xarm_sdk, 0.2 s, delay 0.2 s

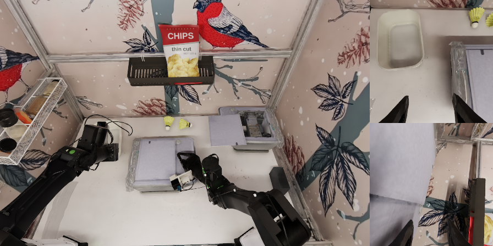R 333 -77 167, 73 65 -22, 9 22 97, 41. L 347 217 220, 64 0 -77, 0 -100 0, 55. Camera -125 -85 900, 67 -1 -74, -3 -100 -1
right.set_servo_cartesian([333.2, -76.7, 166.8, 102.8, 5.7, 133.1])
right.set_gripper_position(394)
left.set_servo_cartesian([347.2, 216.5, 219.5, -179.8, -40.0, -0.1])
left.set_gripper_position(523)

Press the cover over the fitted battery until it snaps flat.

right.set_servo_cartesian([333.7, -76.2, 194.7, 111.5, -12.7, 126.7])
right.set_gripper_position(400)
left.set_servo_cartesian([347.1, 216.4, 219.5, -179.9, -40.1, 0.0])
left.set_gripper_position(518)
